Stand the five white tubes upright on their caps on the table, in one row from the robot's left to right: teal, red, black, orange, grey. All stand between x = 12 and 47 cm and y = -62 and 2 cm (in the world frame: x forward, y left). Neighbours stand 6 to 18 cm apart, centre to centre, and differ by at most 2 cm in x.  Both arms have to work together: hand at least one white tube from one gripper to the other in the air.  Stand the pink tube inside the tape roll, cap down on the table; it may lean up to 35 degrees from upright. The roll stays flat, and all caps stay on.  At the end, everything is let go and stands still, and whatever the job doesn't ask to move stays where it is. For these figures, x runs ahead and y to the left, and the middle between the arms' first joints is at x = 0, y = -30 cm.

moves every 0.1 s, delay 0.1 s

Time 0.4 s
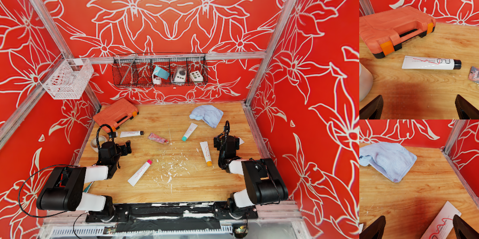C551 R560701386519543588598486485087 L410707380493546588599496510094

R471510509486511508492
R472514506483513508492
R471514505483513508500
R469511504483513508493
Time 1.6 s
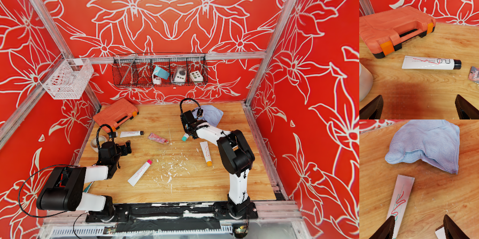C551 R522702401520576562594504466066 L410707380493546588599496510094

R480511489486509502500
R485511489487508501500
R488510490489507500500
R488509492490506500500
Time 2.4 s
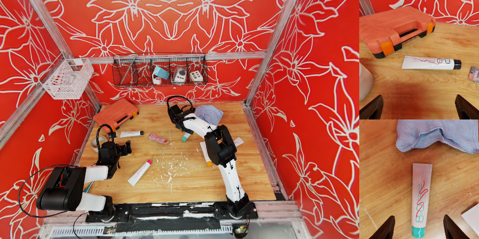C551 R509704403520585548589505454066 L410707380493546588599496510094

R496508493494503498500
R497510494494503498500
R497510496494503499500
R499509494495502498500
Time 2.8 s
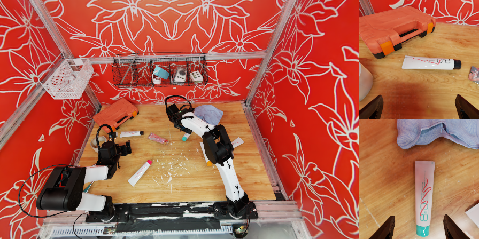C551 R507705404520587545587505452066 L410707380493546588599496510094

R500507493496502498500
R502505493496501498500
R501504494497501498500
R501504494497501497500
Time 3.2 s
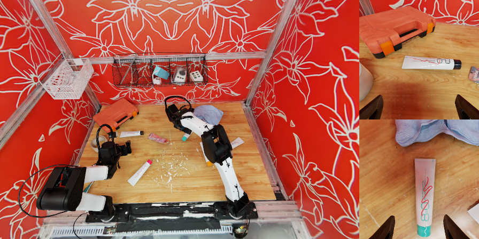C551 R507706404520588544587504451066 L410707380493546588599496510094

R501504494497501497500
R501504495498501497500
R501503496
R502501498
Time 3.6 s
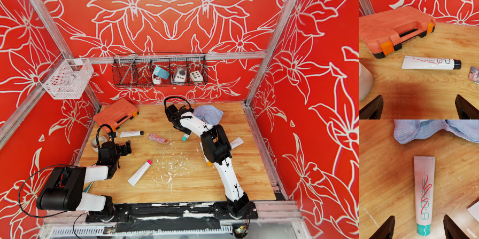C551 R506707403521588542587503450066 L410707380493546588599496510094

R502499500
R502499502
R502499502
R501499502
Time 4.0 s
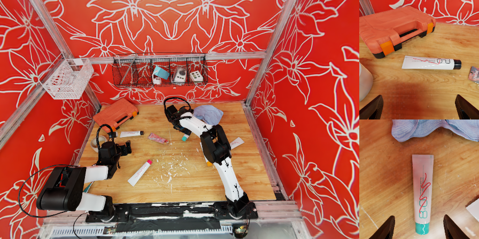C551 R507707402522588541587502450066 L410707380493546588599496510094

hold
hold
hold
hold
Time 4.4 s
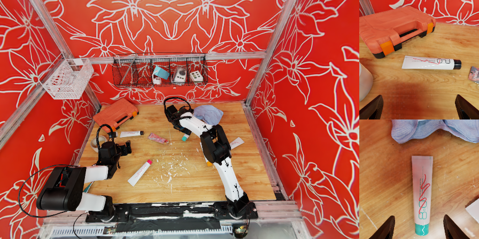C551 R507707402523588542586501450066 L410707380493546588599496510094

R498502496
R497505491
R496513485
R496519481499501501500
R499519490
R500514501503502503500
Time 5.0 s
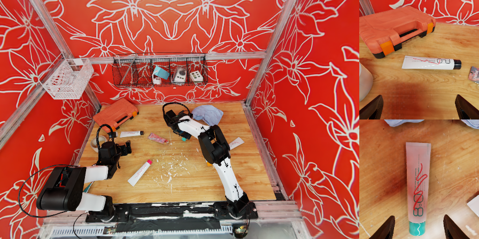C551 R506714397525589538587497450066 L410707380493546588599496510094

R502510508504502504500
R502507507503501503500
R504510506
R505511505
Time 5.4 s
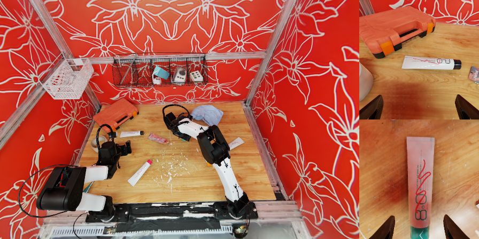C551 R505717398523588541586501450066 L410707380493546588599496510094

R506514504
R508516503
R509515503
R509514503
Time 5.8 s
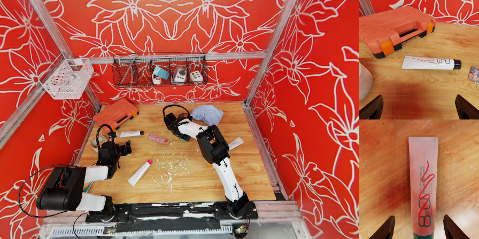C551 R505719399522588542586502449066 L410707380493546588599496510094

R508513504
R508511502
R507510501498500500482
R506508500498500500482
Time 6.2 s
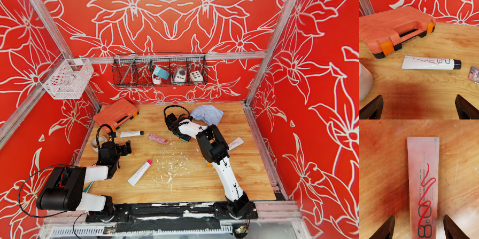C551 R506721401523588542586502449062 L410707380493546588599496510094

R506507499498500500490
R506506499
R506505499
R505504499
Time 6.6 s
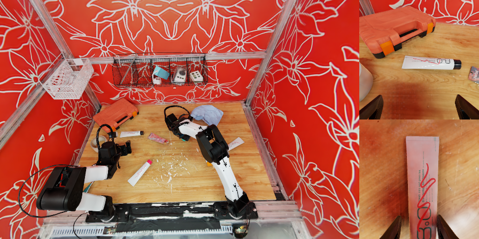C551 R506722401523588542586502449048 L410707380493546588599496510094

R503503499499499500460
R499501499499499500460
R498501499499499501466
R498501499499500501466
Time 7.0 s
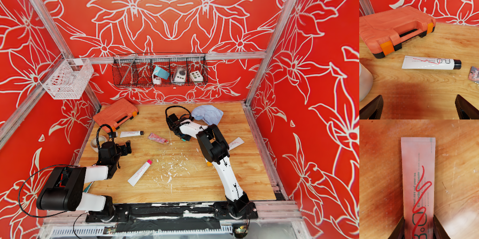C551 R508723401524588541586501449034 L410707380493546588599496510094

R498501499500500501466
R498501499
R498501499
R498500499
R498500499
hold
R498496499500498503490 L503498499500501498500
R498491498501497506490 L507497499500502496500
R494482495502493513490 L513494498500505490500
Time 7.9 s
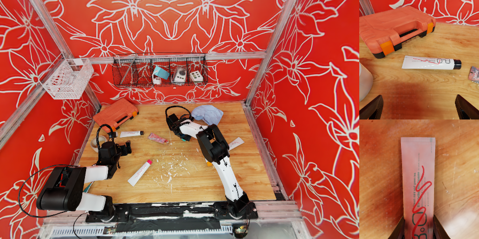C551 R508723401523588542586502449034 L410707379493547588599496510094

R489472493502490519490 L519490497501507485500
R483464491503488523490 L524488496501510481500
R478458493506486525490 L525489496500511479500
R474456495508486526490 L525491495499512478493
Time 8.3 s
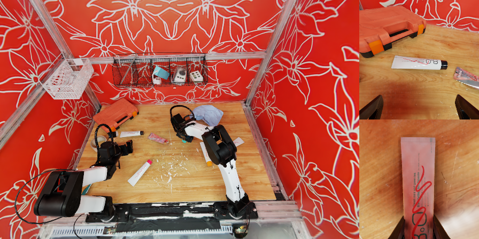C551 R507720396506591540588514456034 L415704379505545589599483503094

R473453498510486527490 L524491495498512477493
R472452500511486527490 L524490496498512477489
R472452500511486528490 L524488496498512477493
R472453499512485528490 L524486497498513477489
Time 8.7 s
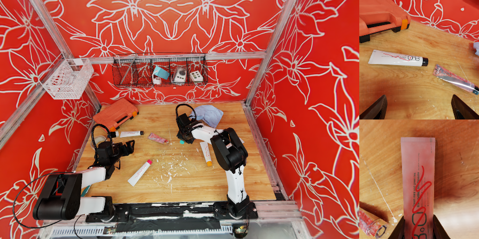C551 R501713390475589539586539468034 L423703377526544586592461492081

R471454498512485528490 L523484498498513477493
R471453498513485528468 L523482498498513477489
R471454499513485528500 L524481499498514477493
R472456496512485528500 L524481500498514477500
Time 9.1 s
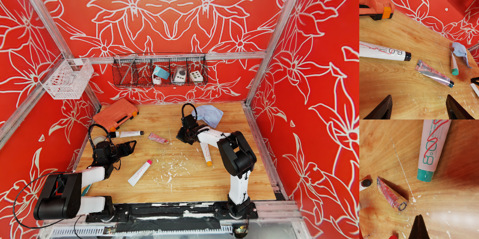C551 R495707385450578537577560479000 L429701375544540580580441485067

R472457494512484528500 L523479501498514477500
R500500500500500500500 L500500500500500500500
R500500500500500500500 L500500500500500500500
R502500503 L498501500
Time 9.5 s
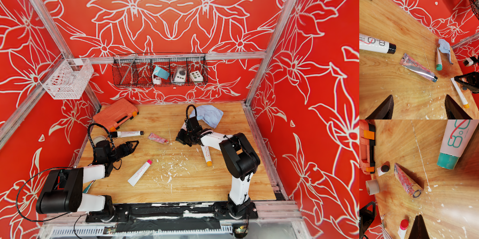C551 R492706382437571533570570485000 L433701374554537576571431483067

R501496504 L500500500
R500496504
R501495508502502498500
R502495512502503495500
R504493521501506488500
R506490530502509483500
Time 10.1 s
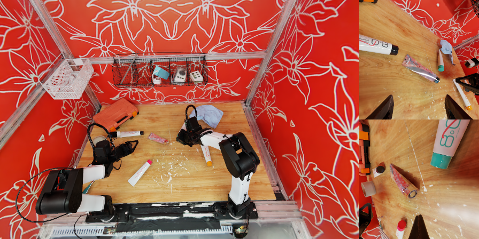C551 R493707383440573532572567482000 L432701374553537576572432484067

R509489534502512478516
R511493528501512475516
R513498523500513472529
R516500520499514471518
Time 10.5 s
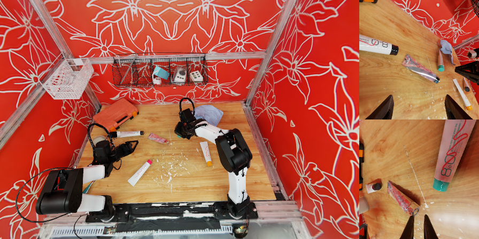C551 R492704393456581538581554476019 L432701374553537576572432484067

R518499520500515470526
R520498520500515470517
R521497518501514471526
R521497514501513473517
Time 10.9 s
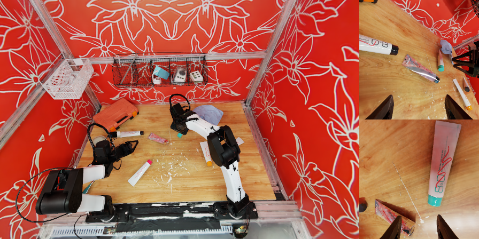C551 R493704401482589542588533467052 L432701374553537576572432484067

R521497509501512476509
R519497506501510480500
R517497505501508482500
R515497506502508483500
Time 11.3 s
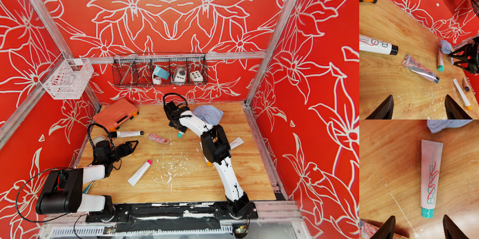C551 R496705405503591542590516459065 L432701374553537576572432483067

R511496506502506486500
R510498504502505488500
R510498503502505489500
R508497503503504491500
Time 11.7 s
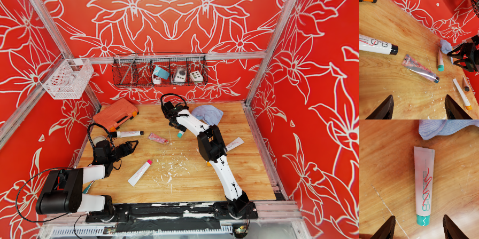C551 R498706407513590541589507455065 L432701374553537576571432483067

R506495503503503493500
R505494501503502494500
R503492502503501495500
R502492502504501495500
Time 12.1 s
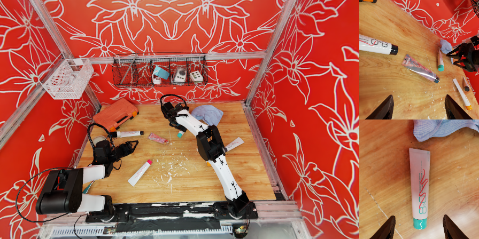C551 R499707407517590540588504453065 L432701374553537576572432483067

R502492503504501496500
R502494502503501496500
R502496502502501498500
R502498501
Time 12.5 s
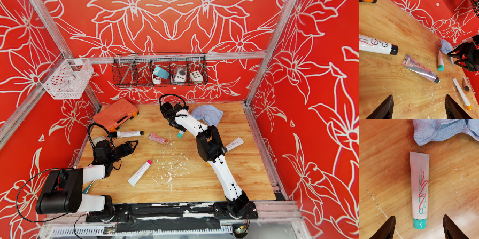C551 R499705408520588543588503453065 L432701374553537576572432483067

hold
hold
hold
hold
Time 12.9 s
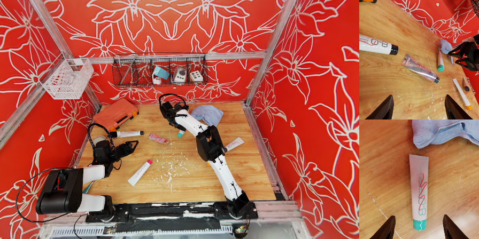C551 R500705408521587544588503453065 L432701374553537576572432483067

hold
hold
hold
hold
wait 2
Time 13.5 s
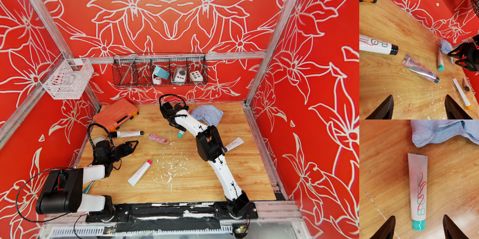C551 R500706408521588543588502453065 L432701374553537576572432483067

hold
R497501497
R494504493
R492512492
R489515493
R492516502503499502500
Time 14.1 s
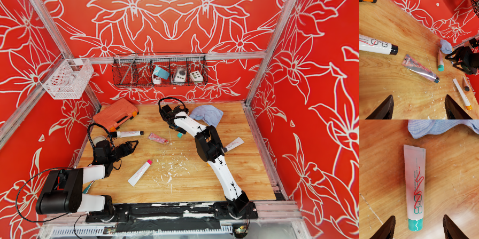C551 R500711405523589540588499453065 L432701374553537576572432483067

R496513510504500503500
R499511515505500503500
R500510514504500502500
R502512512
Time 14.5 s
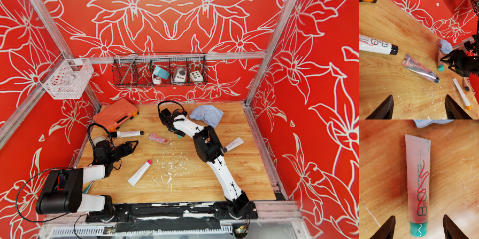C551 R498716405521588543588502453065 L432701374553537576572432483067

R503513512
R505515510
R507516510
R507514509
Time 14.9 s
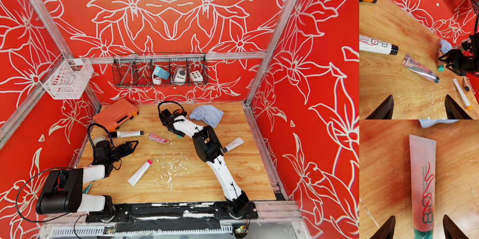C551 R497718407520588544588503453065 L432701374553537576572432483067

R506513509
R506513509
R505511508
R506509506499499500483
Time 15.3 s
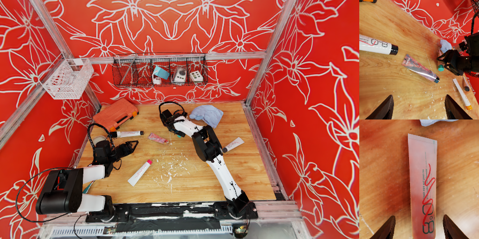C551 R498720408520587544588503453065 L432701374553537576572432483067

R505508505499499499483
R504506504499500500490
R504506504
R504506504
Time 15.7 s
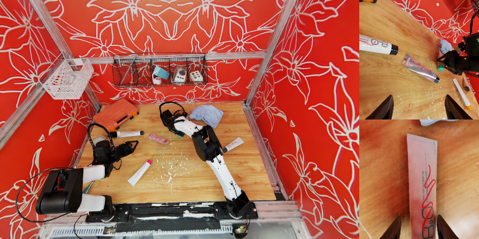C551 R498721408520587544589503454048 L432701374553537576572432483067

R503505504
R501503503500499500460
R499500502500499501460
R497498501500499501468
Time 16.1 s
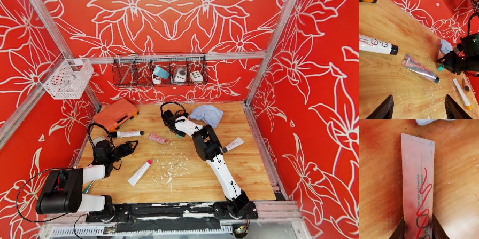C551 R500723409521588543588502453033 L432701374553537576572432483067

R498498500500500501468
R498498500500500501468
R498498500
R498498500
R498498500
R499498500
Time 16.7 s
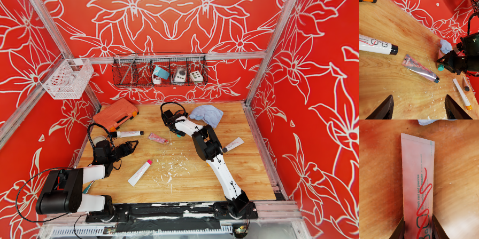C551 R499723409521588543589502454033 L432701374553537576572432483067

hold
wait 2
R500494499501499502490 L501499499
R499489498502497505490 L502498499500501499500
R495481495503494511490 L504496499500502497500
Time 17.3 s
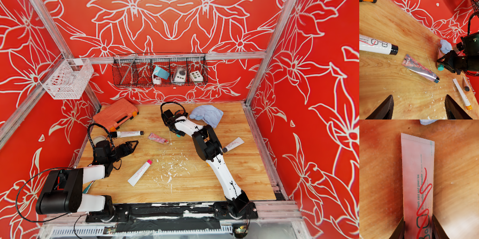C551 R499723409520588543589503454033 L432701374553537576572432483067

R491471491504491517490 L507495498499503495500
R485463488506488523490 L509493498499504492500
R480459487507486526490 L511491499499505490500
R476457491510486528490 L513489499499506488500
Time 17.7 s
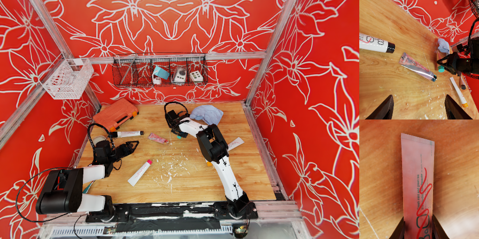C551 R499720404505590543591514460033 L434701374557536574568429482067

R473454494512486529490 L514486500500507487500
R473456494512486529490 L514483501500507487500
R473457493512485528490 L514481501500507486500
R473458492512485529490 L514481501501508486500
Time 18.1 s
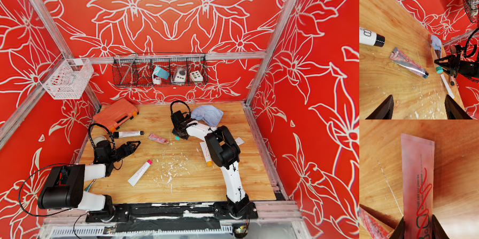C551 R494713398478587545588537471033 L438700373564532569559421481067

R474458491512484529490 L514482500500508486500
R474457490512484529490 L514483500500508487500
R473456490512484529490 L514480500500509487500
R473456489512483529490 L514480500500509487500
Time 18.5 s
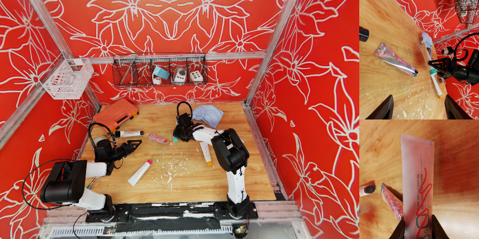C551 R490709392454578542580557482033 L441697372572525564548414480067

R473456487512483530490 L514481499500509487500
R475456486512482530490 L514482498499510488500
R476455485512482530490 L515482497499510488500
R476454484512482530490 L515481497499510488500
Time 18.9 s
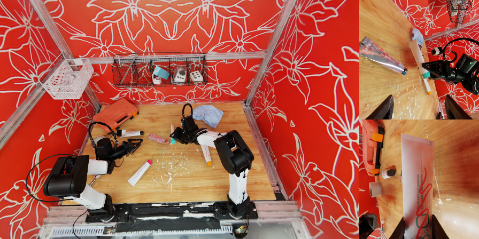C551 R485706387431564535566575493033 L444694372580518558536409479067

R476452483512482531490 L515482497499510488500
R477452481511482531490 L515482496498511488500
R478454480511481530490 L514481497498511489500
R480457478510481530490 L514480496498510490500
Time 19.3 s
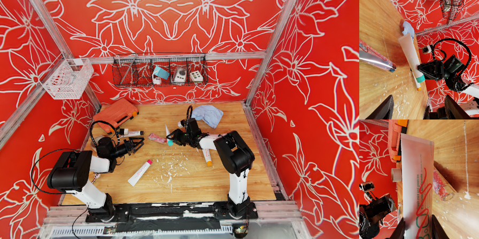C551 R479700381414544525546589503033 L448692372586511550524405480067

R481464476509480529490 L513481496498510490500
R483470474508481527490 L512484496498509492500
R485472474507482524490 L510487497498507493500
R488471477508485521490 L508488497499505495500
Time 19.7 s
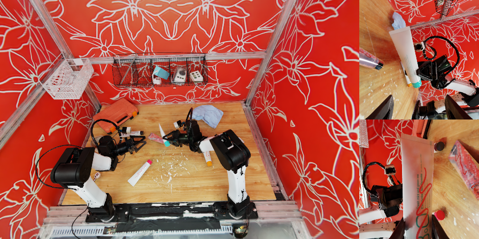C551 R474695376403521512522597510033 L452688371590505542514403482067

R490470479509487518490 L507490497500504496500
R491473479508488515490 L506492498500504497500
R492478479507490513490 L506493499500503497500
R493481480506491511490 L505493500500503497500
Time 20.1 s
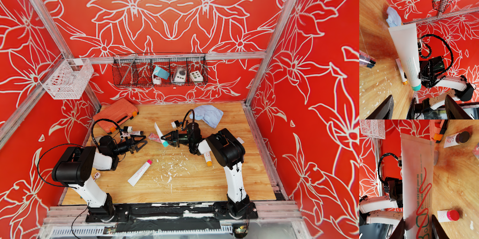C551 R471690373400505502505599513033 L453686370592502539509402482067

R495484483506493509490 L505494499
R495485484506493508490 L504494500
R495485484506494507490 L504494499
R495487484505494507490 L504495500
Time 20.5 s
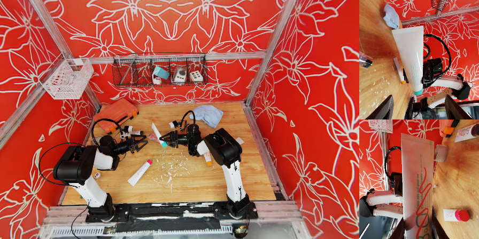C551 R470688370400499498499599514033 L454685370593501538508402483067

R496488487505495506490 L504495500
R497489489505497505490 L503495500
R498490492505498504490 L502495501
R499490492505498503490 L502495501
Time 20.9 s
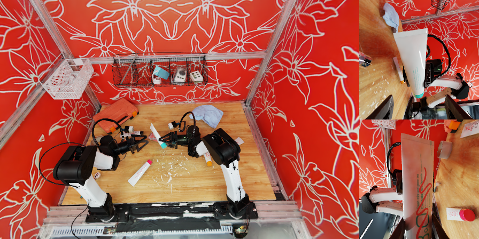C551 R470687369400496495496599514033 L454685370593501537507402483067

R499491493505498503490 L502495501
R499492493505498503490 L502496501
R499493493505499503490 L501497501
R499495495504499502490 L500498501
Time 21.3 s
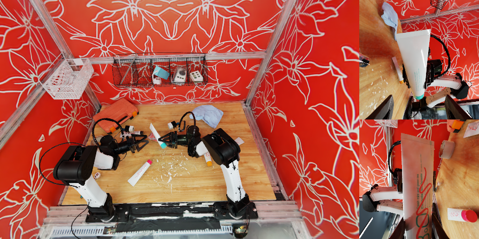C551 R469686368400495494494599516033 L455684370593500536507402482067

R500498497
hold
hold
hold
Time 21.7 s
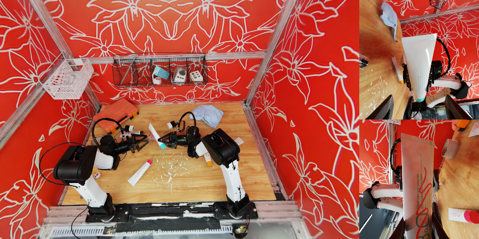C551 R469685367400494492493598519033 L455684370593500536507402482067

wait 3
L504500503500502500500
L508500506500503500500
L517501509499504500500
L522506509497504500500
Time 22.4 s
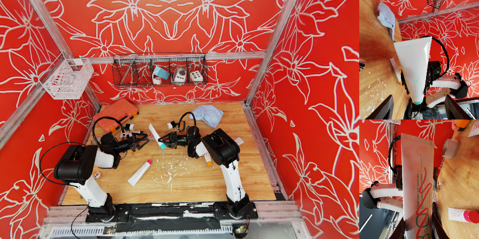C551 R469685367400494492493598519033 L457682371594498534506403479067

L522508508495503500500
L513509507495500500500
L510509507495499501500
L509510507495498501500
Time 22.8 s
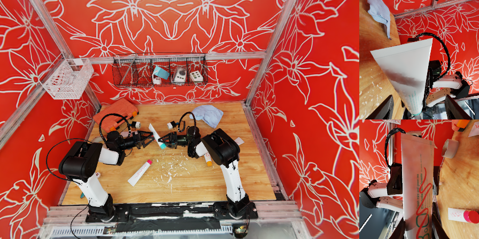C551 R469685367400494492493598519033 L463682373595498530505403478067

L510510507495499501500
L509511506495499501500
L507511506495499501500
L507510506496499501500
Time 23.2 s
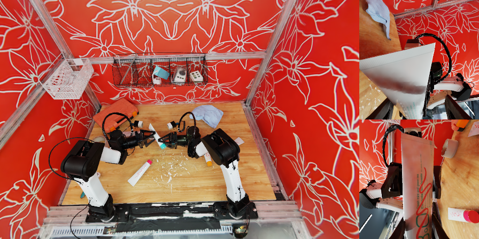C551 R469685367400494493493598519033 L467682374595498530505402479067

L508510506496499501500
L507510505496499501500
L504510504496499501487
L501510503495499501487
